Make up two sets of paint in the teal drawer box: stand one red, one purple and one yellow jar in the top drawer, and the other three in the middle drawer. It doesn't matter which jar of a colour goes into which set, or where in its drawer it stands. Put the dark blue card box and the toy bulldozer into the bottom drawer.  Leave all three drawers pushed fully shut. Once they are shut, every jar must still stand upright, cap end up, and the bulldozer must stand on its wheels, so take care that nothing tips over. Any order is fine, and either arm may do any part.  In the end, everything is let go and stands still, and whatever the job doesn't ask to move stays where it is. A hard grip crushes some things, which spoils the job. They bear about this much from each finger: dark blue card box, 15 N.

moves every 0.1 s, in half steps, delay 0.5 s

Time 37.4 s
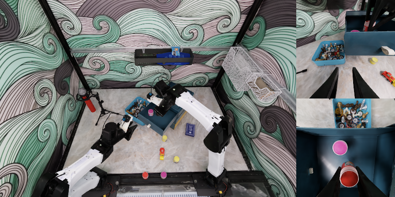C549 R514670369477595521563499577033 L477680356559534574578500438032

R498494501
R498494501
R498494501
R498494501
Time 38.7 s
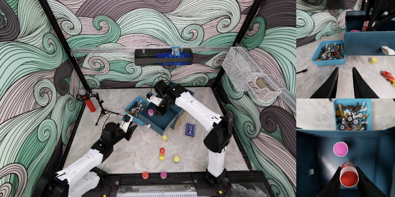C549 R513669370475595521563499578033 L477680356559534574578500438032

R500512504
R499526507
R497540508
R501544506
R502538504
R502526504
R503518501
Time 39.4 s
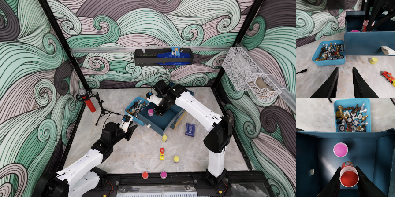C549 R512669370474594522563499578033 L477680356559534574578500438032

R503512501
R504510500
R505512497
R505512497
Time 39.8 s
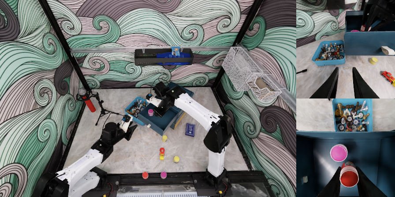C549 R512674371475594522563499578033 L477680356559534574578500438032

R505510497
R504504498
R502502499500502500519
R502500499500502500519
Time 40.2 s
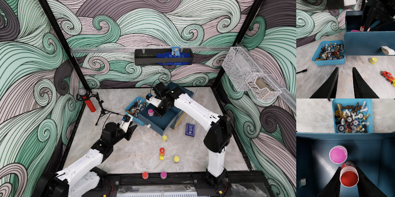C549 R512674371474594522563499578033 L477680356559534574578500438032

R500498500501502502517
hold
hold
R501494497
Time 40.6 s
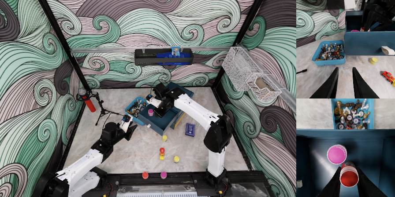C549 R512676371475594521563499578034 L477680356559534574578500438032

R501482497
R502472499
R505446493
R507420487
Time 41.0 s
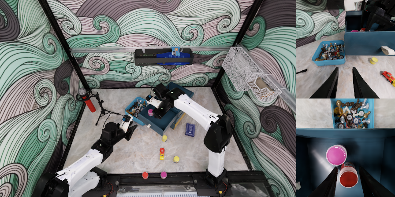C549 R512676371475594521563499578050 L477680356559534574578500438032

R522416461
R540428434
R553454411492502493500
R555468408492502493500
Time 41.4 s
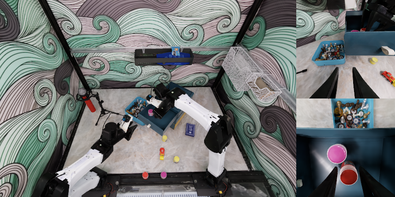C549 R513675371475594522563499578050 L477680356559534574578500438032

R552486409492502493500
R547504414492502493500
R547514418495502494500
R546518424496504493500
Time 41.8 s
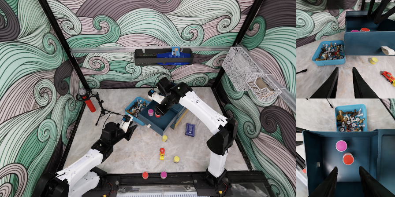C549 R516661367472593525564498577050 L477680356559534574578500438032

R541530431497504495500
R534540437
R533552442
R526558450502504499507
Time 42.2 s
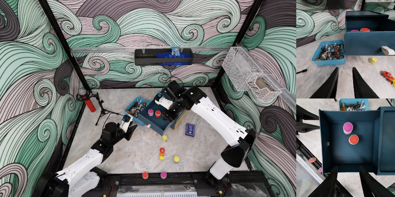C549 R524657353473593523564500577050 L477680356559534574578500438032

R520560456504504500507
R514562459504504500500
R511562460504504500500
R510564463504506500500
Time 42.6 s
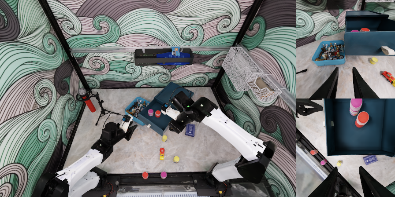C549 R532661339474594520564501577050 L477680356559534574578500438032

R510566463504506500500
R509568466504506500500
R507568467504508500500
R507566469504508500500
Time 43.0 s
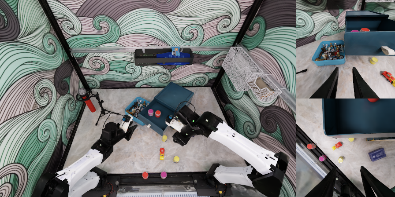C549 R537672329474595520564501577057 L477680356559534574578500438032

R502544483504508500500
R501536488504508500500
R498532492504508500500
R502538487504506498500
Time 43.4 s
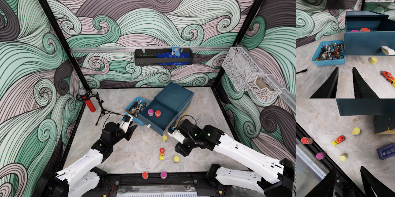C549 R540683320474595520564501577057 L477680356559534574578500438032

R505534488503504496500
R503526494504504498500
R501520497504504498500
R500514500505504497500
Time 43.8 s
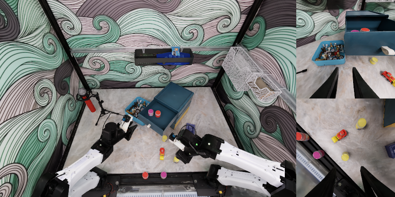C549 R541691315474594521565502576057 L477680356559534574578500438032

R500514500504504495500
R502516499504504495500
R505518497503504496500
R507520496503504496500
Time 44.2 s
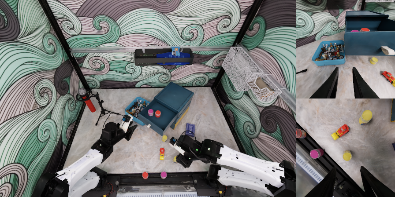C549 R542696312474594520566502575057 L477680356559534574578500438032

R504514500503504496500
R502508504504502495500
R501504506504502495500
R501504506503502494500
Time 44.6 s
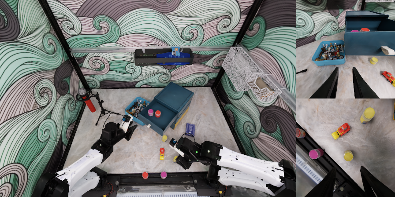C549 R542698311474594521566502575057 L477680356559534574578500438032

R503504505503502494500
R502504504502502495500
R502504504
hold
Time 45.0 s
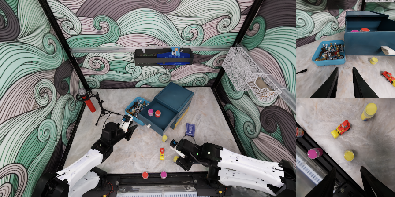C549 R542699310474594521567502574057 L477680356559534574578500438032

hold
hold
hold
hold
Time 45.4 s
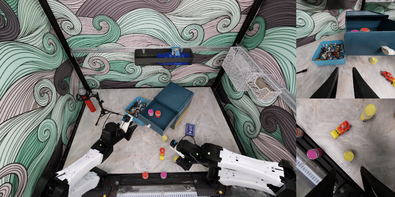C549 R542699311474594522567501574057 L477680356559534574578500438032

hold
R496508502
R496518505
R492544511
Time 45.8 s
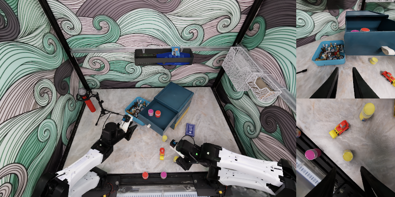C549 R543700311475594523568500574057 L477680356559534574578500438032

R492566515
R486572516
R479562520
R475540518504496507500
R474526516505496509500
R481512510504496507500
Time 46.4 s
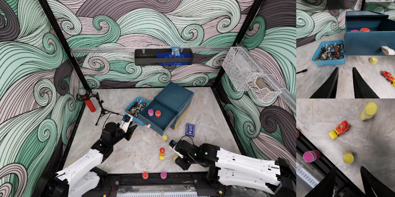C549 R542704312476594523568500573057 L477680356559534574578500438032

R489508506
R498504501
R502504499
R505506497
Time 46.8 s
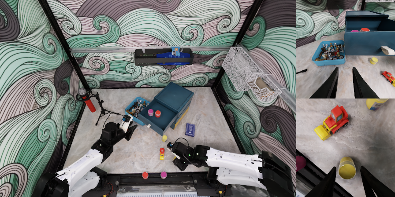C549 R541714314479595522568498573057 L477680356559534574578500438032

R505506497
R504504498
hold
R500500500498500501460
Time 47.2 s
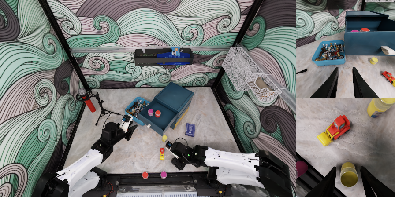C549 R539715315476594523568499573057 L477680356559534574578500438032

R499500498498500501460
R499500498498500501461
R499500498500500500469
R500500500500500500469
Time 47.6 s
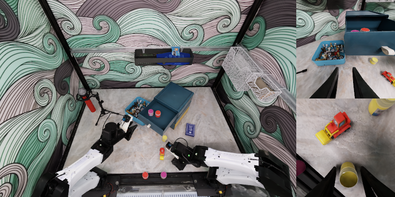C549 R539715315477594523567498574057 L477680356559534574578500438032

R500500500500500500469
R500488500
R500476500
R501442506
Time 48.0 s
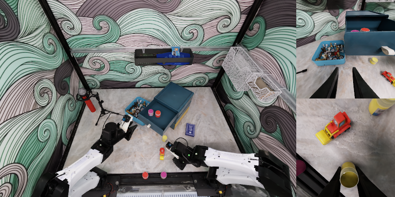C549 R539715315476594523567499574033 L477680356559534574578500438032

R499408514502500504490
R493376529505498504490
R499366532504496503490
R503370532
R505374531498494496490
R497380533496492493490
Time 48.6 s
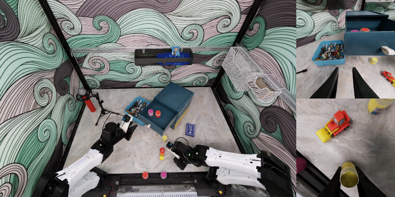C549 R540712315477595522567499574033 L477680356559534574578500438032

R492384536496492493490
R483388541494492492490
R479390542495492494490
R470398550495492494490
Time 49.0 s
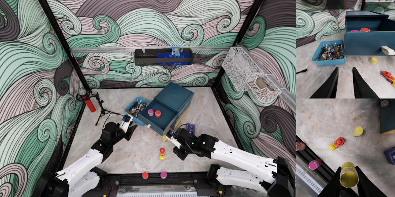C549 R537690323472592527568499573033 L477680356559534574578500438032

R464408555494492492490
R457436556494494492490
R459460555492494493490
R472482537493496495490
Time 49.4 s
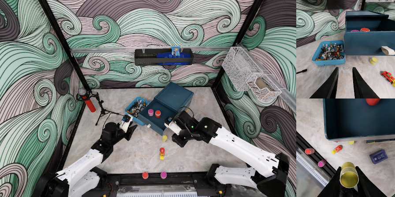C549 R533671332472592527567499574033 L477680356559534574578500438032

R471504540494496497490
R468518542496496497490
R466522543
R468526542
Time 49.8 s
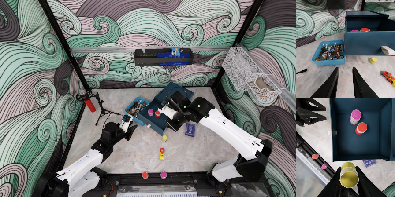C549 R525657343473593526566498575033 L477680356559534574578500438032

R469522536
R474516532505498504490
R476516528503498505490
R481518524
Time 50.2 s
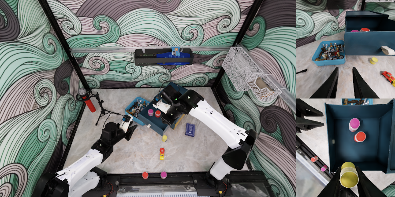C549 R520659350476595522565498576033 L477680356559534574578500438032

R483518520
R489516513
R491518509
R493520508
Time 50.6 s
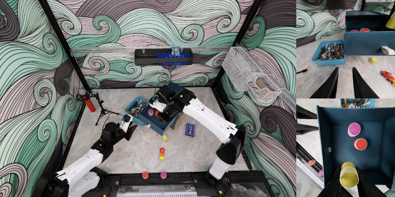C549 R517663355476595522564498577033 L477680356559534574578500438032

R493522508
R493522508
R494518505
R494512505
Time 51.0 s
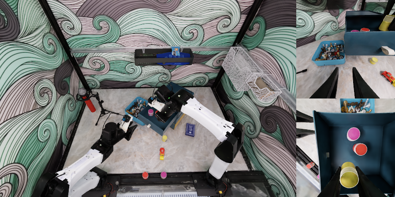C549 R515665357475594523564498577033 L477680356559534574578500438032

R494506505
R496504505
R496506505
R497506504
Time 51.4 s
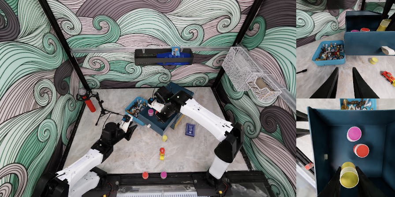C549 R515668358475594522564498577033 L477680356559534574578500438032

R496504502
R498504501
hold
hold
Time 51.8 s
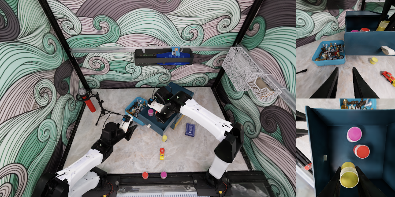C549 R514668358475594523564498577033 L477680356559534574578500438032

hold
hold
R500506500
R499512498
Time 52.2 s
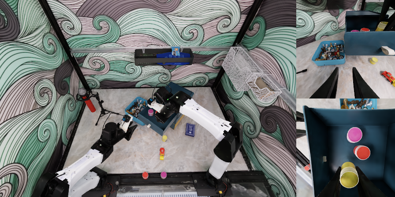C549 R514669358475594522564499577033 L477680356559534574578500438032

R501526497
R500534496
R499528498
R496512500
R493494504507498505490
R496494500
R500494496
R502494495
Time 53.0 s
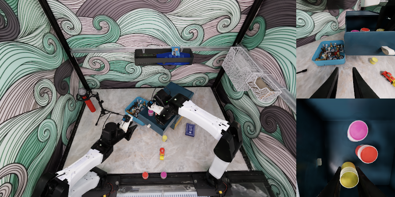C549 R515675358477595520564499577033 L477680356559534574578500438032

R502492495
R502494495
R502494495
R503494496
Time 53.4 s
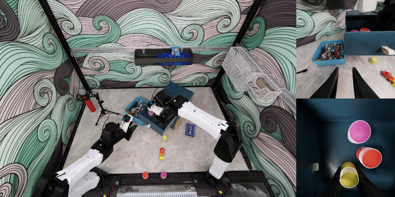C549 R514676358475595521563499577033 L477680356559534574578500438032

R503494496500500500520
R503494496500500500520
R503494496500500500518
R504494498
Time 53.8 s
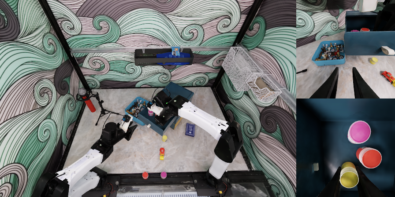C549 R514676359475594522563499577033 L477680356559534574578500438032

R504494498
R502496499
R500486500
R500476500
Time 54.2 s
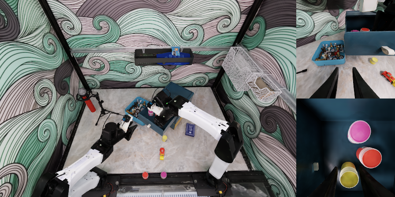C549 R514676358475594522563499577050 L477680356559534574578500438032

R502446499
R503416501
R504430503
R524444490499502498500
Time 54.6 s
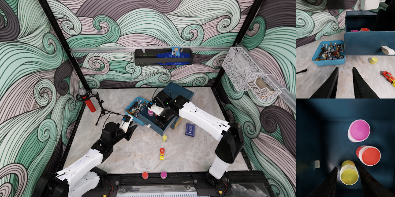C549 R514676358475594522563499577051 L477680356559534574578500438032

R547460478495504494500
R546462480495504496500
R555456476 L509496495
R563462469501504502500 L519492492
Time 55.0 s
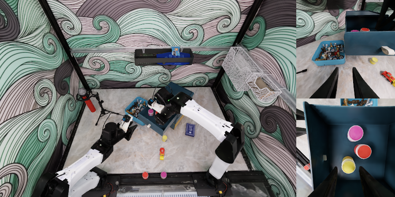C549 R514667358474594523563499578051 L477680356559534574578500438032

R559474467 L520492492
R558504456497506499500 L529482482497500499500
R550530449496506497500 L534472478
R540538456495506498500 L530468480
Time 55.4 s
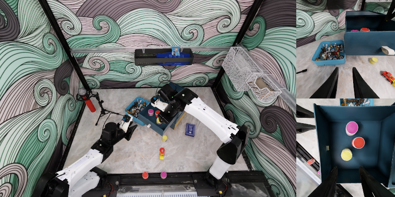C549 R520661355476595522564499577051 L477680356559534574578500438032

R531540468499508503500 L527458474
R524546476503510505500 L521458466499492498500
R525558475502512504500 L521454459499492498500
R515538490505510504500 L511462474499492498500
